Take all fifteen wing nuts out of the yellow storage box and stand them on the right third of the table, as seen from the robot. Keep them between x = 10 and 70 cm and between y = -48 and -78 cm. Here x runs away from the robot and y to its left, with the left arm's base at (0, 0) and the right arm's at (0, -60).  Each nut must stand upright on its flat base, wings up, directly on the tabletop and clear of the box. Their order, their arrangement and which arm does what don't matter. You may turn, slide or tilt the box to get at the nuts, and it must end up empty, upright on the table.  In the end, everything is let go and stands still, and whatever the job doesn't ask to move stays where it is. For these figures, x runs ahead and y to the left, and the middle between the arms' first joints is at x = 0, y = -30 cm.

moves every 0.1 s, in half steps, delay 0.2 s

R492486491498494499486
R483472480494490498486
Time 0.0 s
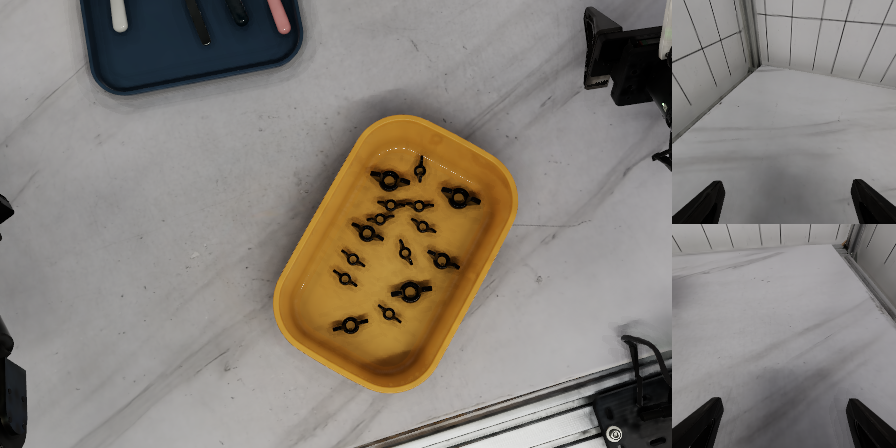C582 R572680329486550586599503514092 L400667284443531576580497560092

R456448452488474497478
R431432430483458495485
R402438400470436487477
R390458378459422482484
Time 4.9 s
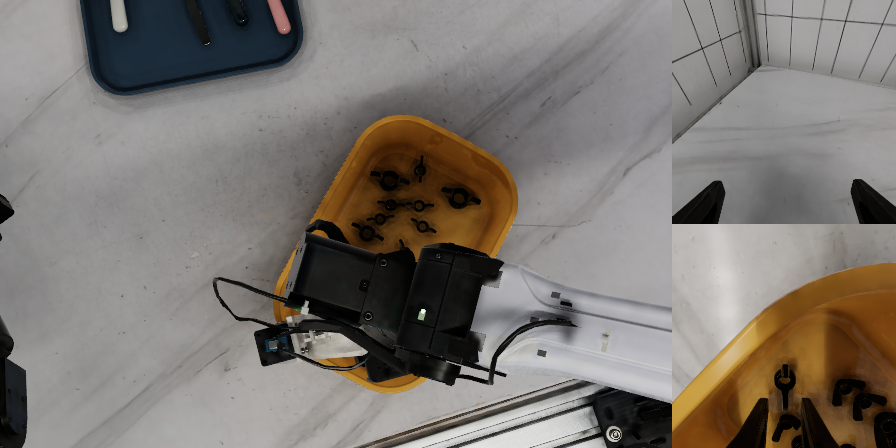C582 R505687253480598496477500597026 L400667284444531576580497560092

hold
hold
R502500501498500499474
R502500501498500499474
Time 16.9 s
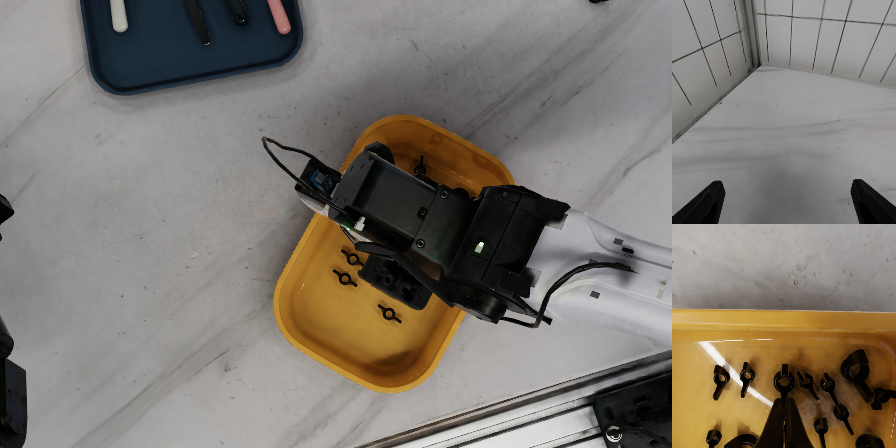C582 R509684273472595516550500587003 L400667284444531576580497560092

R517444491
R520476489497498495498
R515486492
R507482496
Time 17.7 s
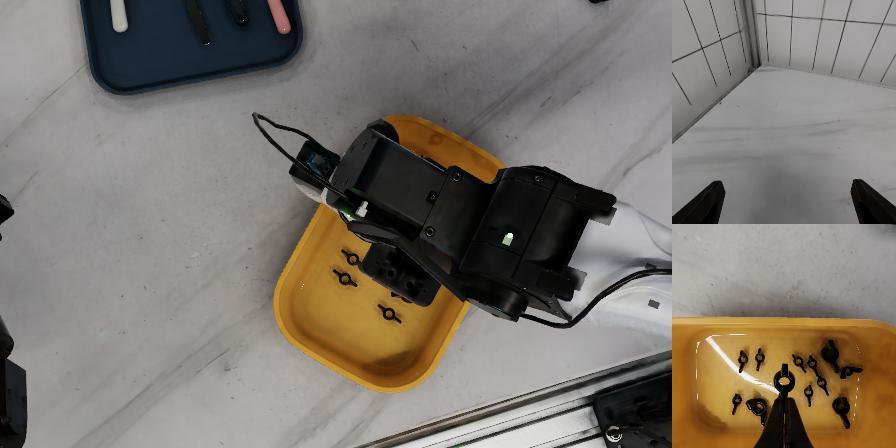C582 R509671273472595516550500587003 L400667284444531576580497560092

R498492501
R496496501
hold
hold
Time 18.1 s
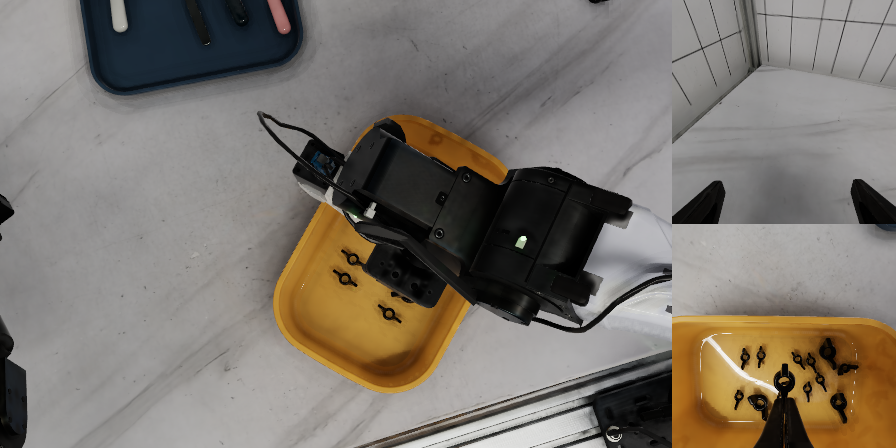C582 R509669273471594517550500587003 L400667284444531576580497560092

hold
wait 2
R516500511
R531498524500504500498
R564496546500508500498
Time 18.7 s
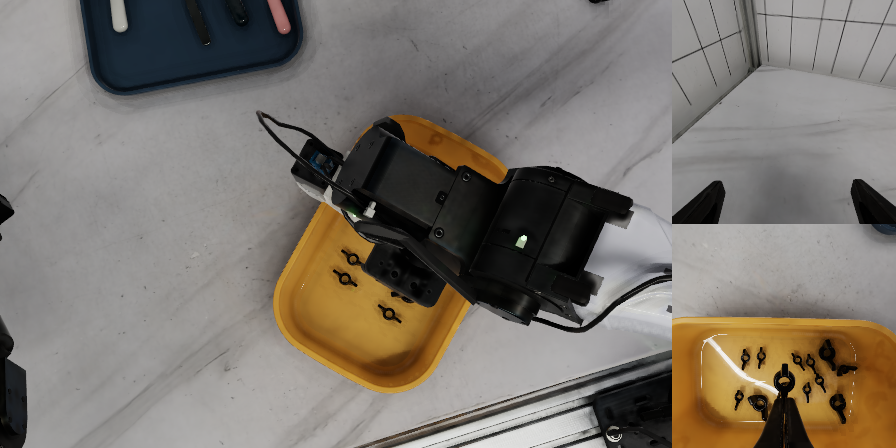C582 R509669273471594517549500587003 L400667284444531576580497560092

R594498563499510498498
R622506575497514495498
R636512578495512494498
R638518578495512494498
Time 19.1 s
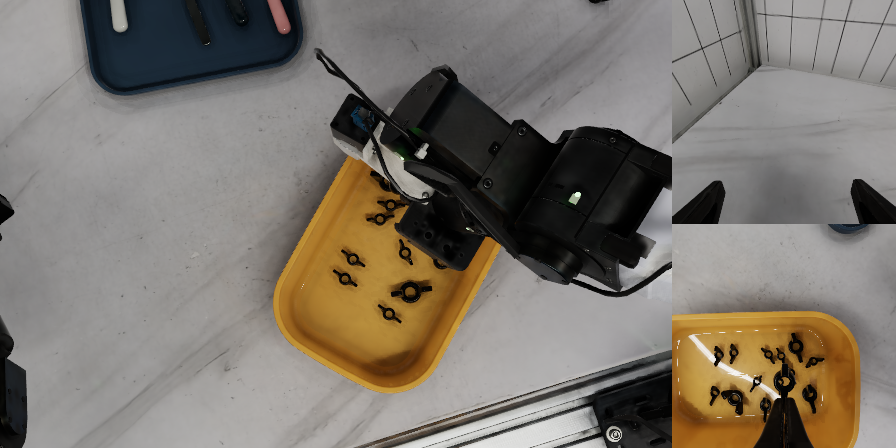C582 R518666283470593521555499584003 L400667284444531576580497560092

R638522576495512496498
R630528574495510496498
R628534573494510498498
R622550574494508498498
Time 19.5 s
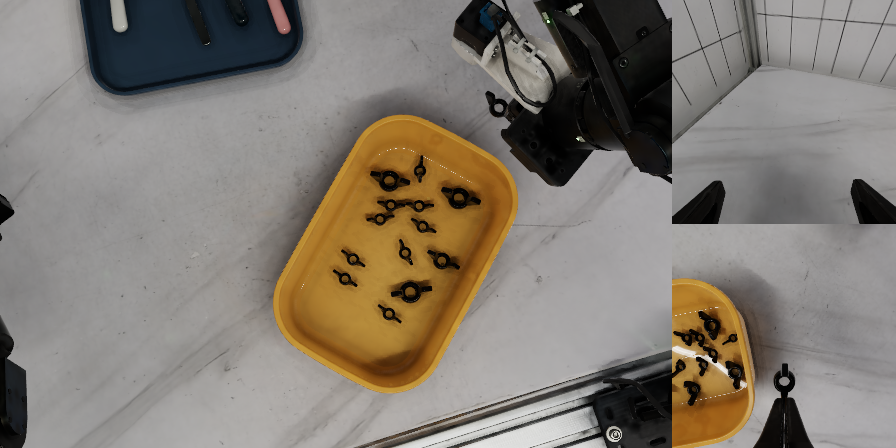C582 R541666300475593525567498575003 L400667284444531576580497560092

R619562579494508500498
R598570579498504501498
R579572578501500504498
R548570558505496506498
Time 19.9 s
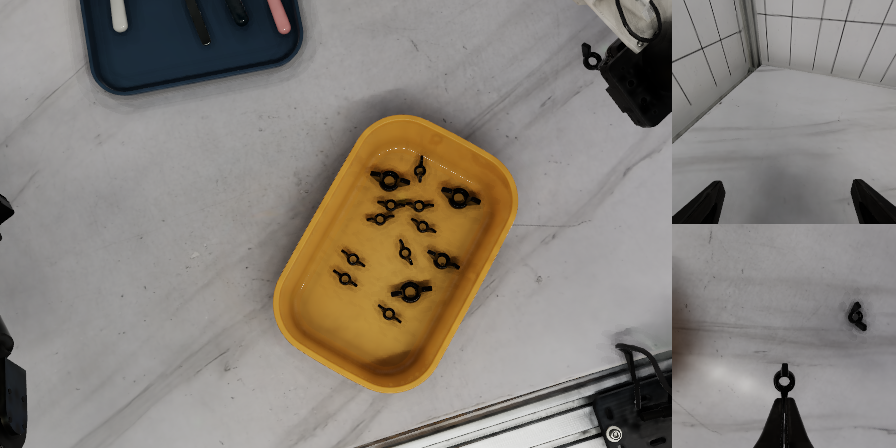C582 R564673312480595524575499566003 L400667284444531576580497560092

R527566541505494506498
R507552525505494504498
R499548510503494505498
R498542499
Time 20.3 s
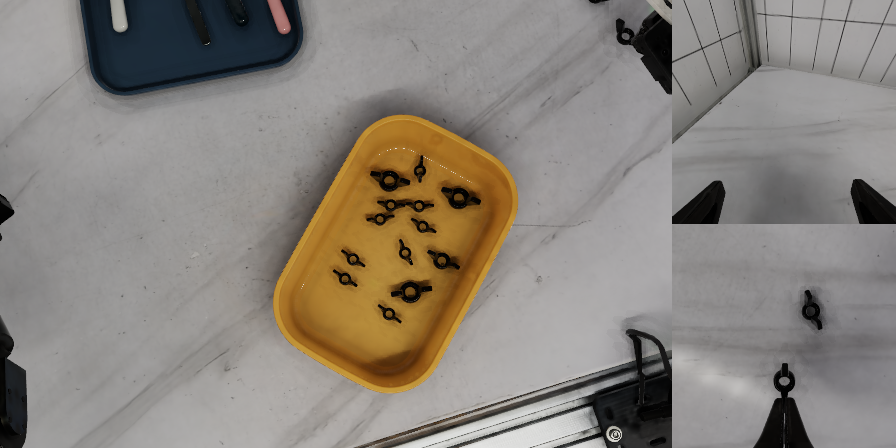C582 R573682321480595525576498565003 L400667284444531576580497560092

R500538494496498505498
R500532492494500505498
R499530489494500505498
R498528487493500504498
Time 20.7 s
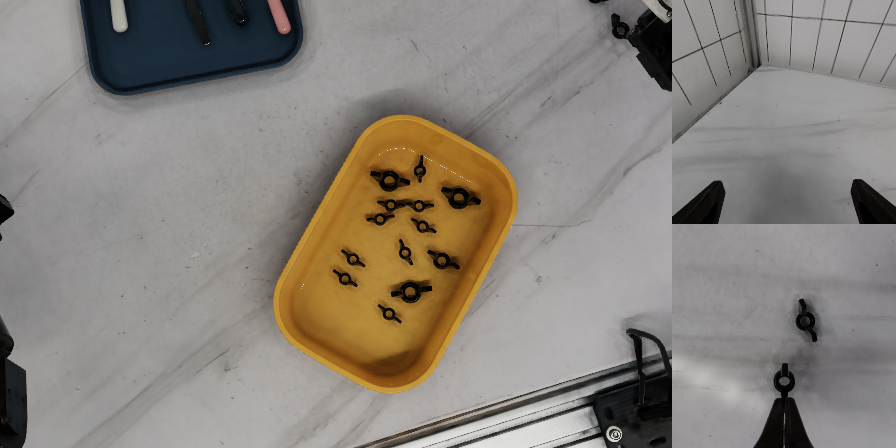C582 R573685323479594528574497567003 L400667284444531576580497560092

R498528485493500504498
R498528485493500504498
R498528485493500504498
R500524485493500504498
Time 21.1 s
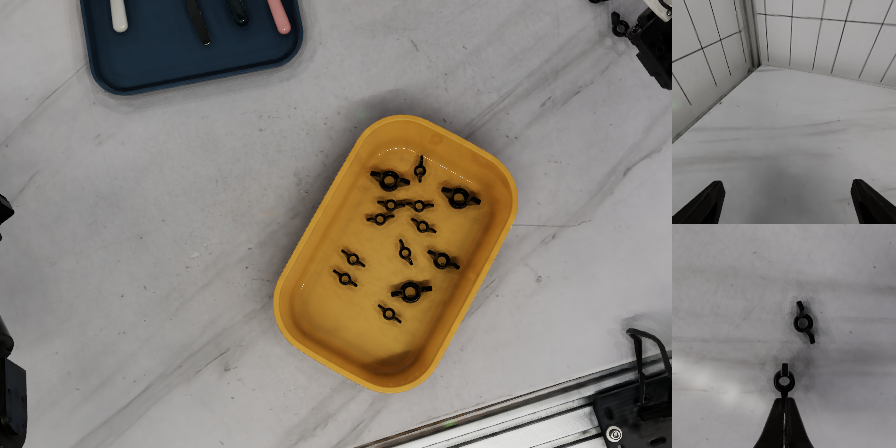C582 R573685323479594528574496567003 L400667284444531576580497560092

R500512492
hold
hold
hold
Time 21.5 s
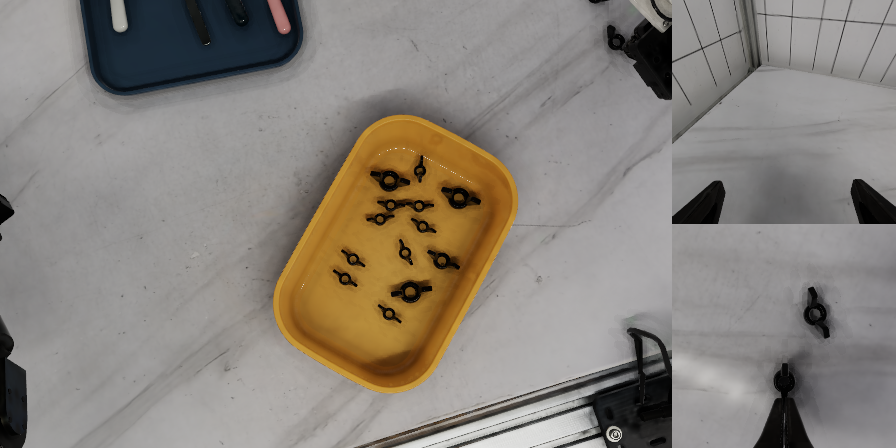C582 R573688321478594525575500567003 L400667284444531576580497560092

R500500500500500500517
R500498500500500500517
R497480495500500500513
R494462492
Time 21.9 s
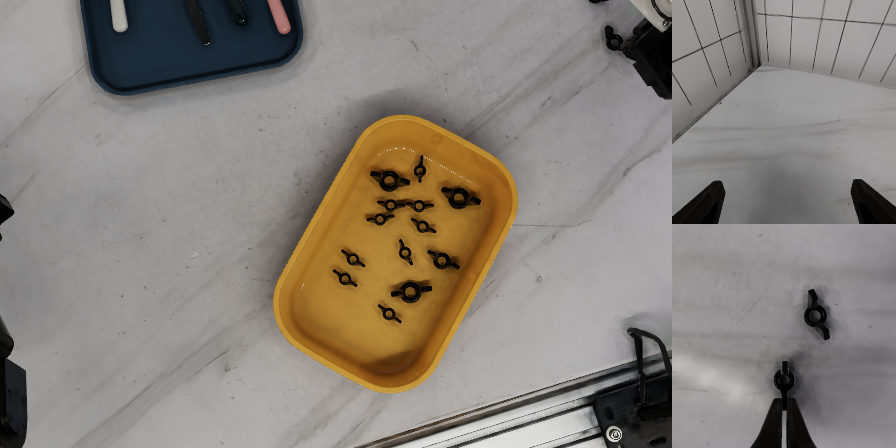C582 R573688321477594525574500567012 L400667284444531576580497560092

R469436472
R443408454502498499500
R408400431504496499500
R391414410501496498500
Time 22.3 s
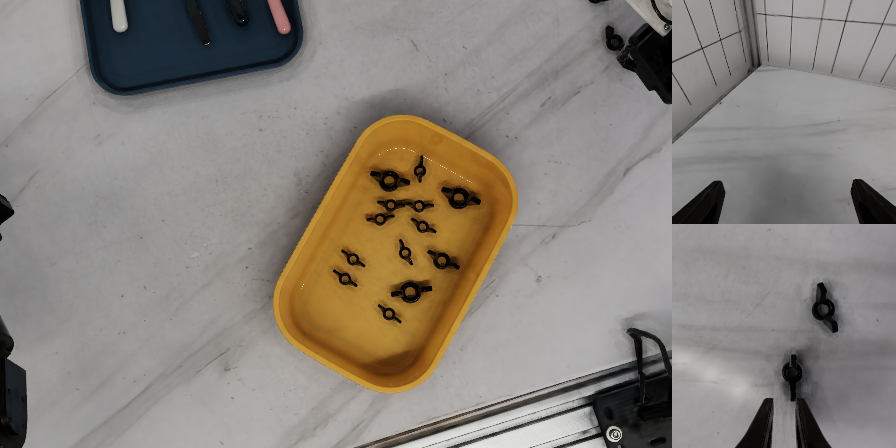C582 R571685319477594524574501568018 L400667284444531576580497560092

R386444391496498499500
R391470380490500497500
R393484381491502495500
R395486388495504494500
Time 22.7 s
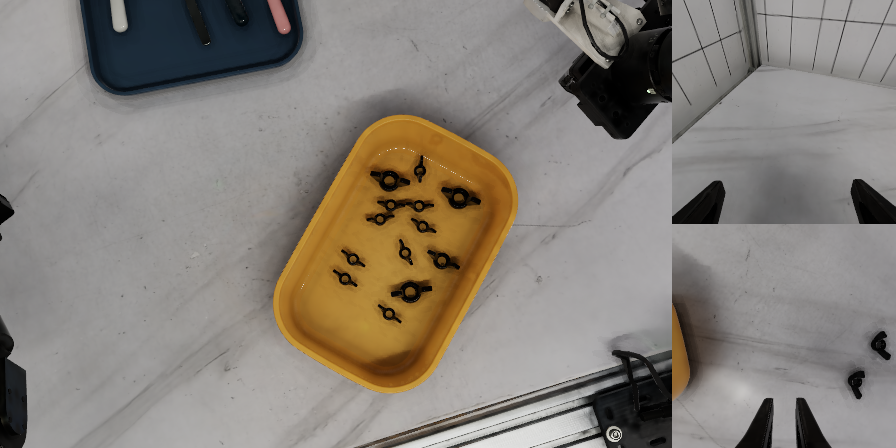C582 R551672306472593525566499575018 L400667284444531576580497560092

R394490394497506495500
R395492398499506498500
R395496404501508498500
R389498409502510499500
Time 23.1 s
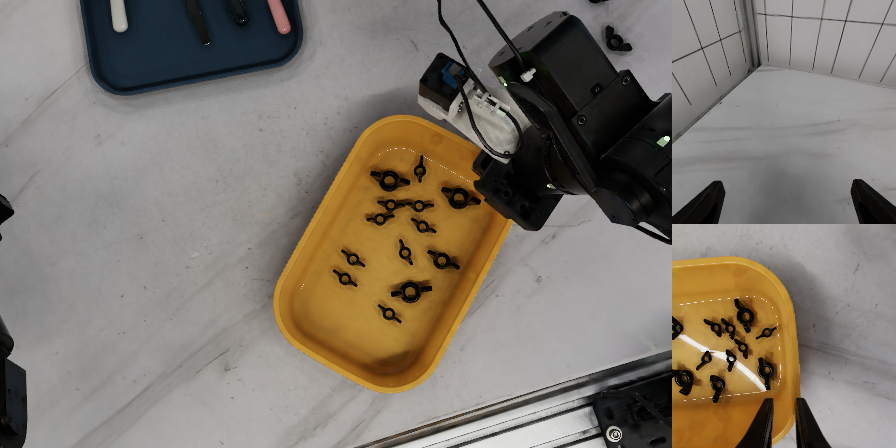C582 R530671286471594518557502582018 L400667284444531576580497560092

R389498423504512499500
R390496434508512502500
R412492459508516507500
R430490475508516507500
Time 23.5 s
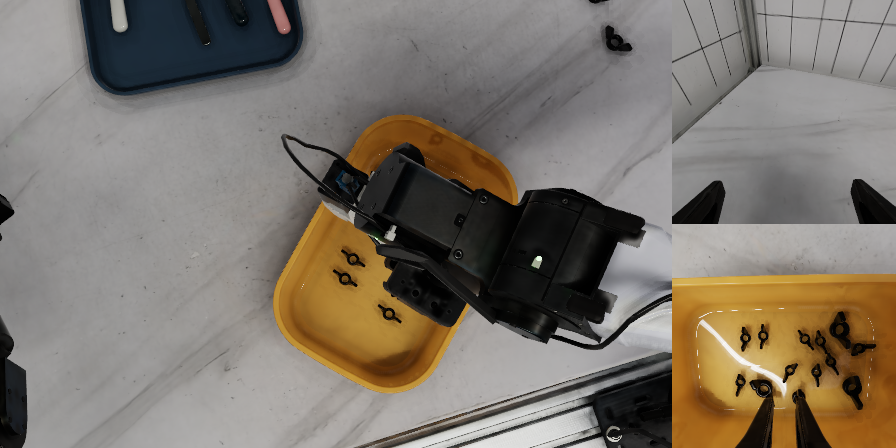C582 R512674267474596513552502585018 L400667284444531576580497560092

R459486496508516507500
R474482509508514507500
R484480512508510507500
R486480513509508505500
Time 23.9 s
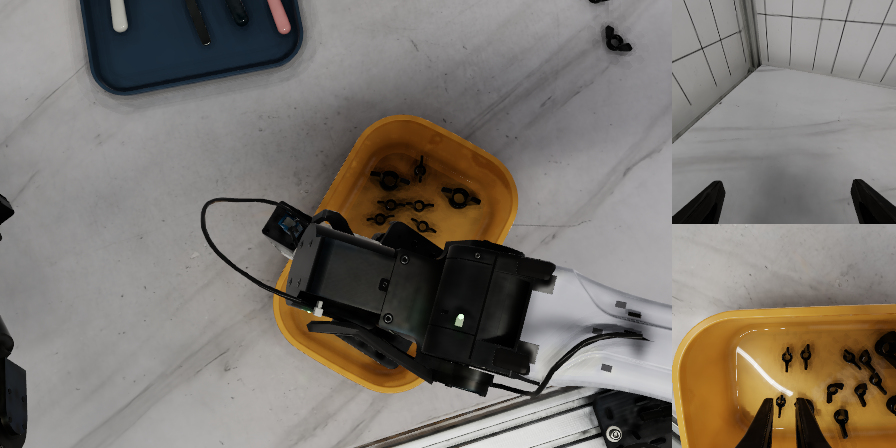C582 R503675261474596514554502584018 L400667284444531576580497560092

R486482513509506505500
R486482513509506505500
R489486509507504504500
R493492504505504504500
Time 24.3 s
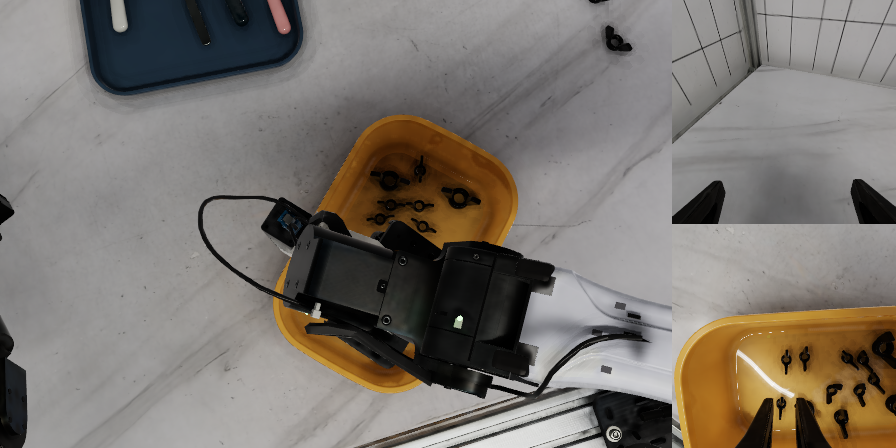C582 R503674261474595516556502583018 L400667284444531576580497560092

R497496503
R498496501
hold
hold
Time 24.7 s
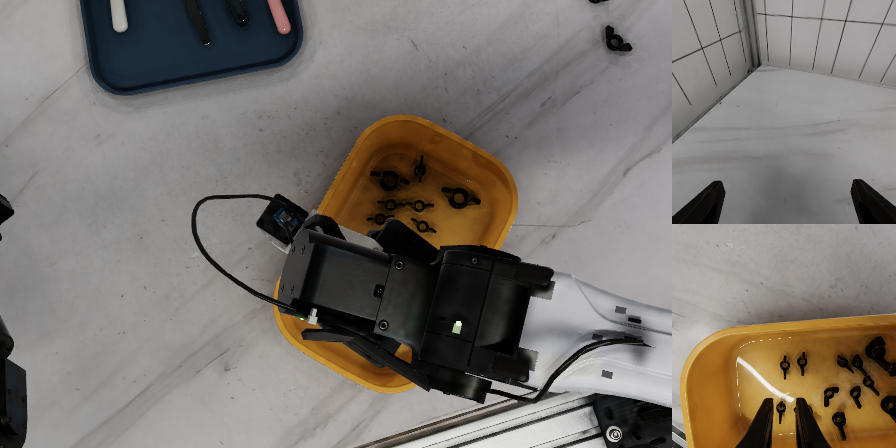C582 R502673262473594519558500582018 L400667284444531576580497560092

hold
R501512498
R501528498
R502554499498502499500
R507580498
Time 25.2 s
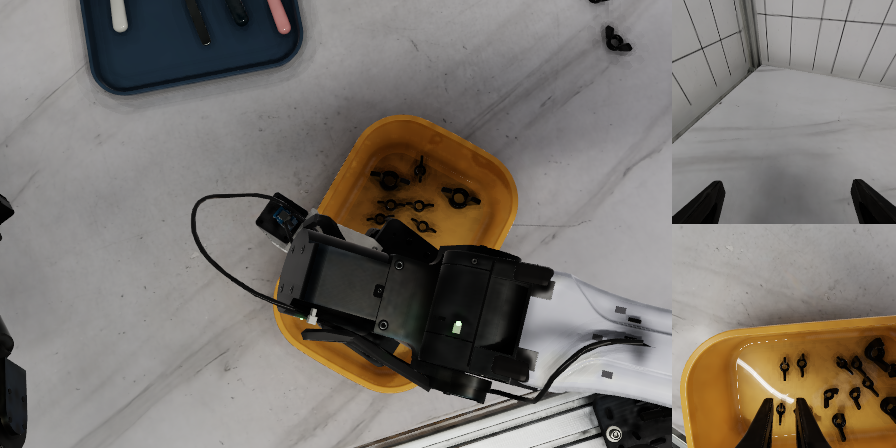C582 R501673263472594520558500582018 L400667284444531576580497560092

R507584496
R505574497
R502550499
R500536500
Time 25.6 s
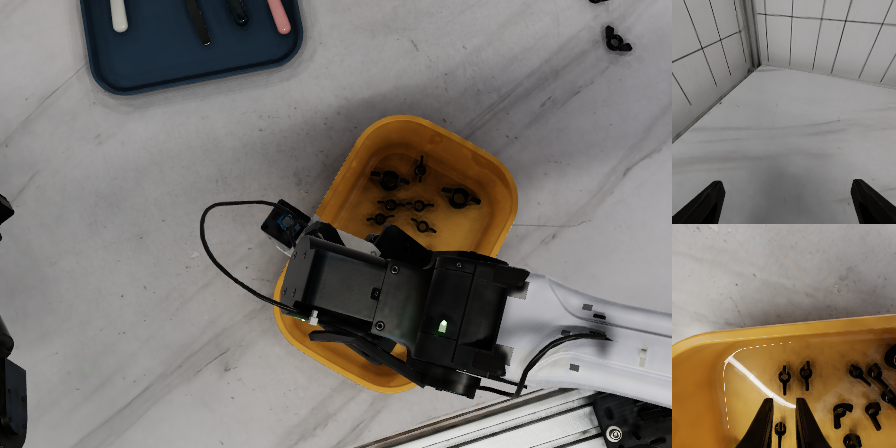C582 R502682262473594519558500581018 L400667284444531576580497560092

R502528499
R507528498
R511526497
R514524496500500494500
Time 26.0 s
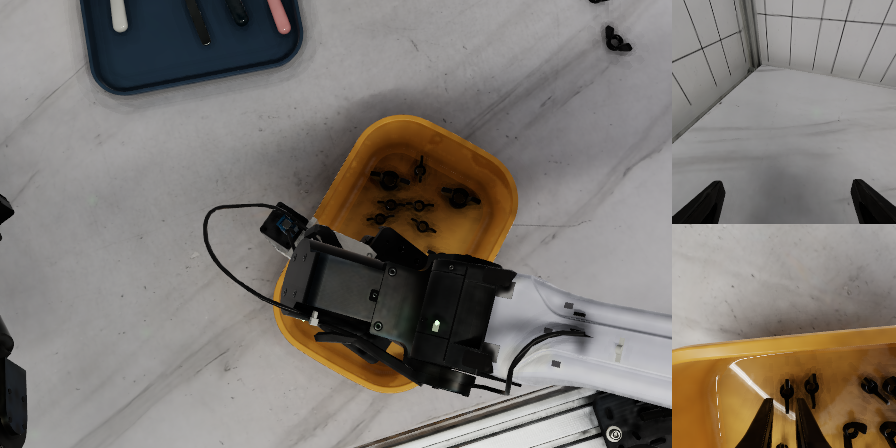C582 R500686263471593520559501581018 L400667284444531576580497560092

R516522496498500493500
R518522495498500493500
R516518494498500493500
R511512497
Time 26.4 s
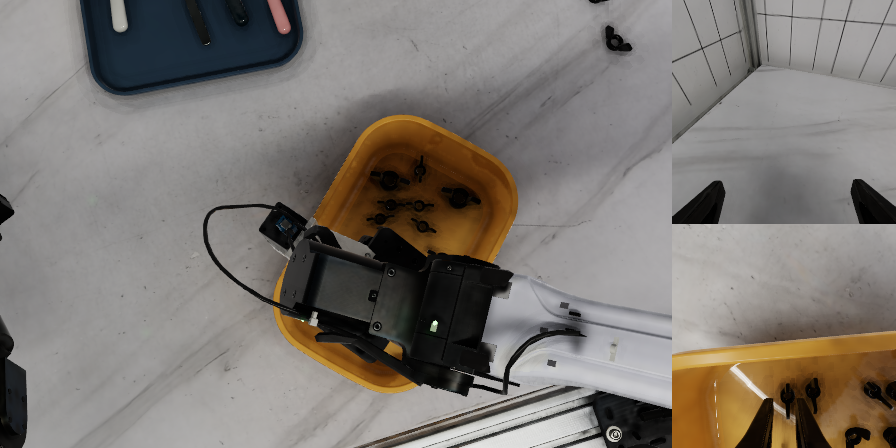C582 R500687263471593520559501581018 L400667284444531576580497560092

R502504499
hold
hold
R502500499500500500481
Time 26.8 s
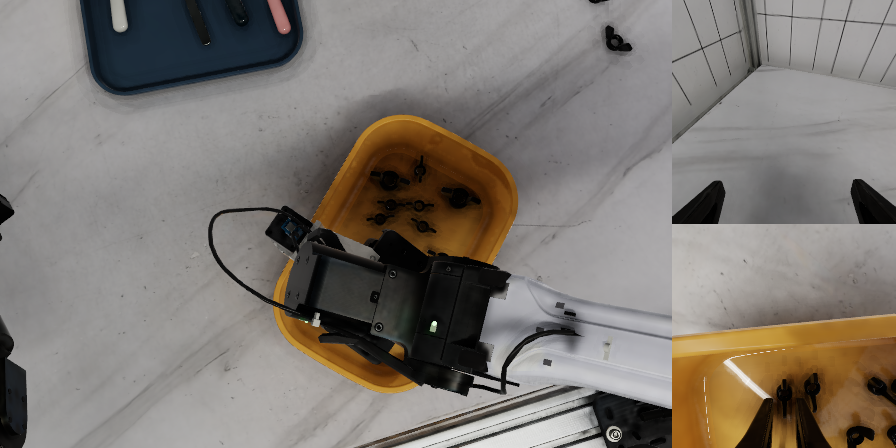C582 R502689262473594520559500581018 L400667284444531576580497560092

R502498499500500500481
R502498499500500500494
R500496500
R500480500
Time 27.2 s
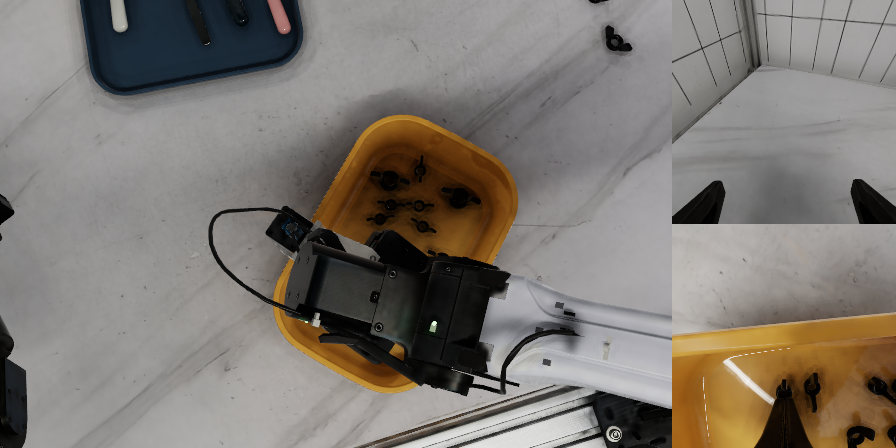C582 R502689262473594520559500581002 L400667284444531576580497560092

R502462501
R502424499
R500388500
R496378501
R500394500
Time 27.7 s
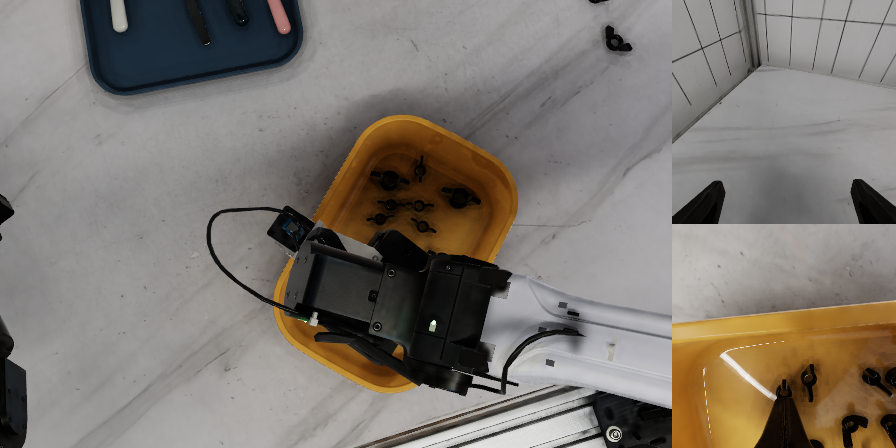C582 R502685262475595519559499581002 L400667284444531576580497560092

R512438495
R514470494
R511480497
R502478499
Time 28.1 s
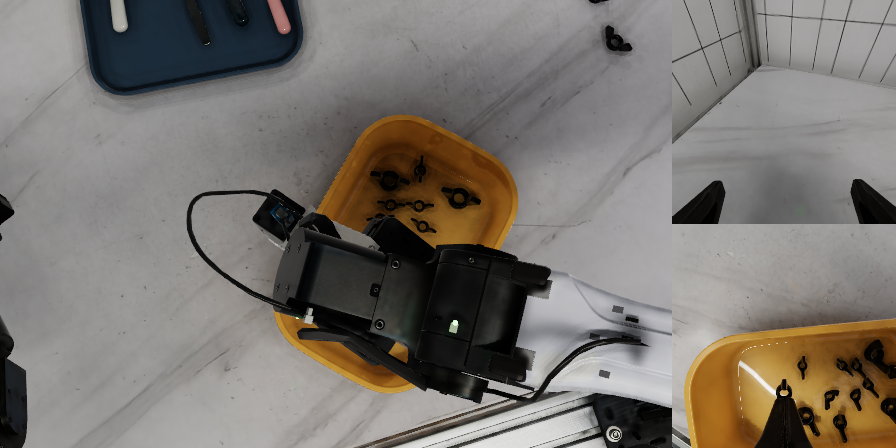C582 R501673263473594520559500581002 L400667284444531576580497560092

R498476501
R496474501
R493476502
R493478502
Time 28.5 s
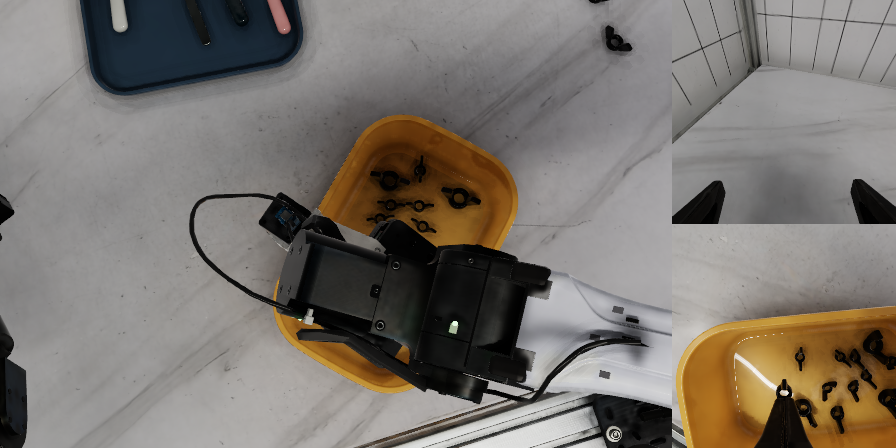C582 R503673262475595519559499581002 L400667284444531576580497560092

R496488501
hold
hold
hold
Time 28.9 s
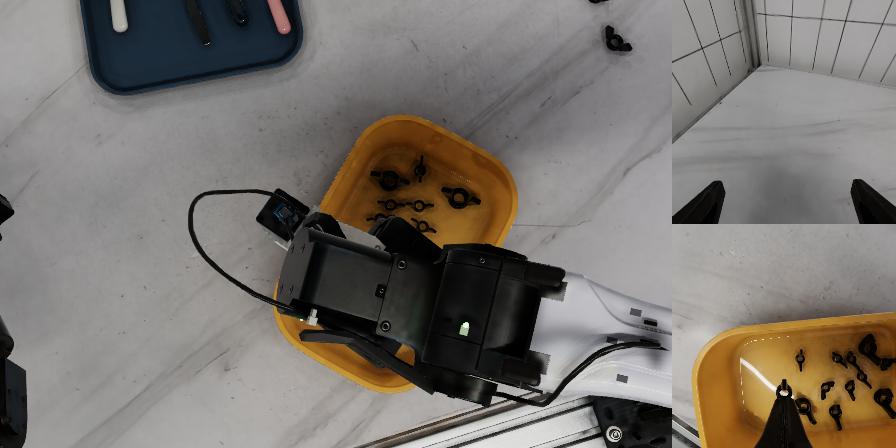C582 R502670262473594520559500581002 L400667284444531576580497560092

R514500508
R530500519500502500498
R561498539500506500498
R592504554499508498498
R619508569499510496498
R631510572497510495498
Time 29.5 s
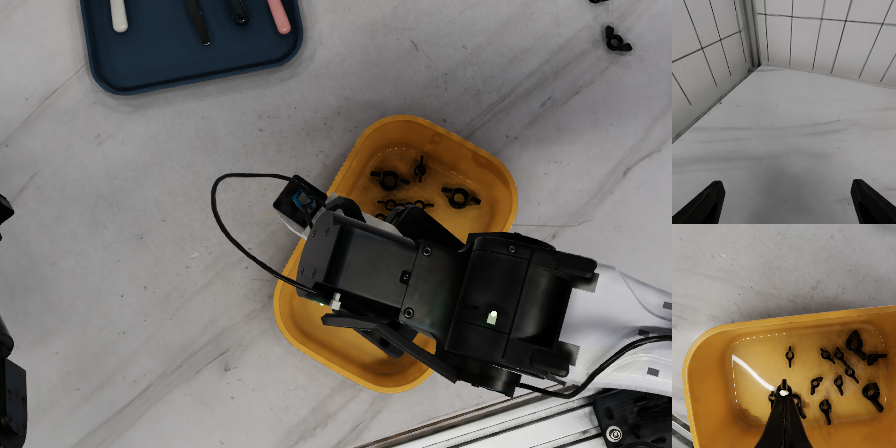C582 R506668266472594521561501579002 L400667284444531576580497560092

R637514574497510495498
R637518572495508494498
R634526569495506494498
R631530566495504494498
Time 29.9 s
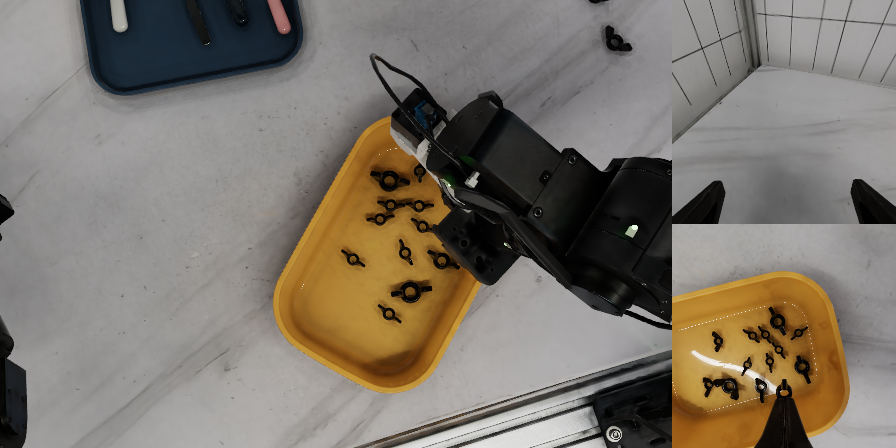C582 R527666281475593526571500570002 L400667284444531576580497560092

R627536563495504496498
R623538563494502498498
R616548566496500499498
R611560570498498501498
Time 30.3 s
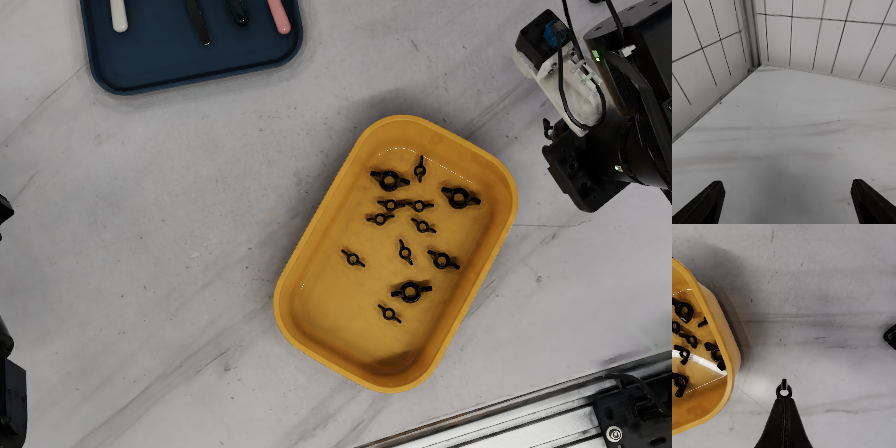C582 R551668294481594529580498560002 L400667284444531576580497560092

R590578562498494501498
R572584553499492504498
R539580537501488504498
R519572527503486505498
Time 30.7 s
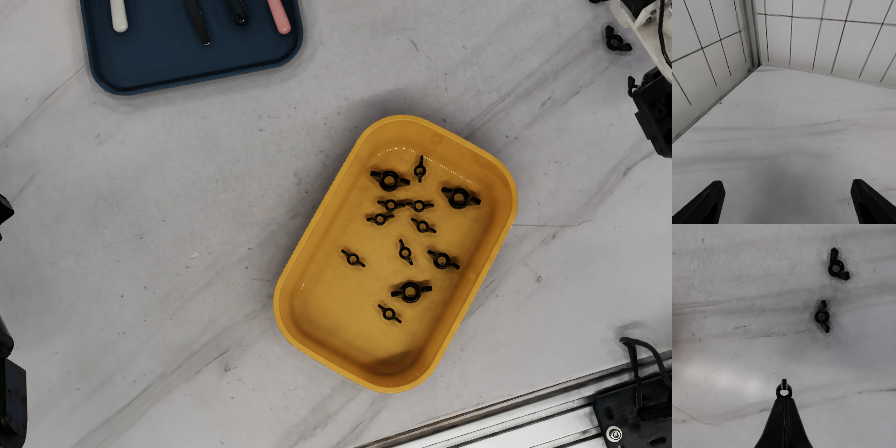C582 R572676305485595528585498552002 L400667284444531576580497560092

R504556516505488506498
R499546510503490505498
R496534505502494507498
R496530501500496506498
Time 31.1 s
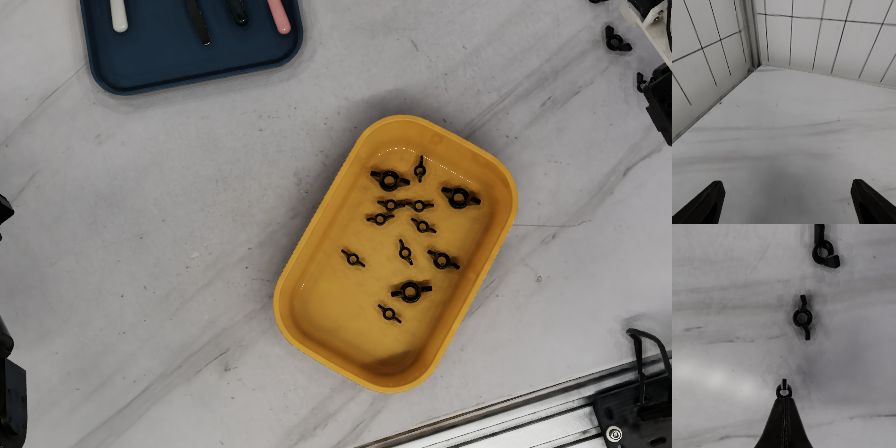C582 R576685309484595528583498555002 L400667284444531576580497560092

R497528497498496506498
R496526493496496505498
R497524491494496505498
R497524491494498507498
